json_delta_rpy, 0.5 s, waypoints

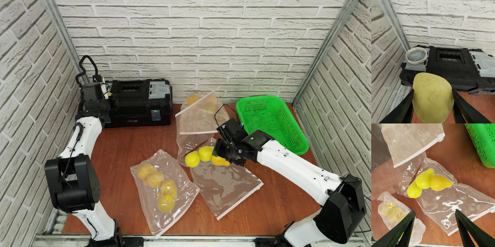R 302 -104 170, 42 12 -90, -26 -93 -25, 75. L 520 391 256, 86 15 -49, 18 -98 0, 59. Camera -126 51 887, 63 0 -77, 1 -100 0

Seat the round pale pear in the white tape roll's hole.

{"right": {"position": {"x": 15.6, "y": 82.0, "z": -39.1}, "rotation": {"roll": 3.6, "pitch": 1.3, "yaw": -17.5}, "grip": 0.88}, "left": {"position": {"x": 79.9, "y": 74.0, "z": 9.3}, "rotation": {"roll": 0.7, "pitch": -2.8, "yaw": 4.9}, "grip": 0.53}}
